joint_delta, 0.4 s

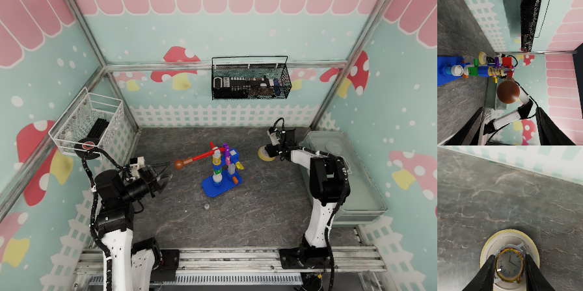R joints 3 118 76 -4 -12 -11, 530 -242 64, 67 24 -70, 34 -94 1, 34. L joints 17 38 43 -24 64 -70, 229 221 315, 67 -73 -12, 5 -12 99, 59. Camera -115 47 883, 63 -1 -78, -1 -100 0

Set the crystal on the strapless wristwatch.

R500504500504499498498 L500500500500500500501
